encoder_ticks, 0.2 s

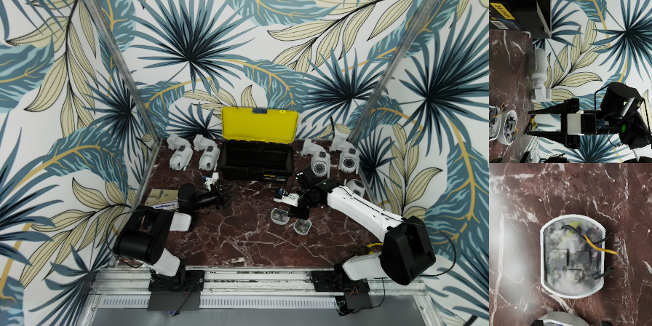R joints 27 81 56 -50 -13 -43, 240 -140 100, 10 32 -94, 95 -32 -1, 33. L joints -13 89 21 68 58 -89, 289 95 177, 34 -94 0, 0 0 100, 80. Camera -125 58 884, 62 0 -79, 0 -100 0
2352,2965,2681,1483,1899,1564,33,1905,3063,2290,2819,2709,1034,80

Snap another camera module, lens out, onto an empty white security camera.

2355,2970,2678,1490,1902,1569,38,1905,3063,2290,2819,2709,1034,80
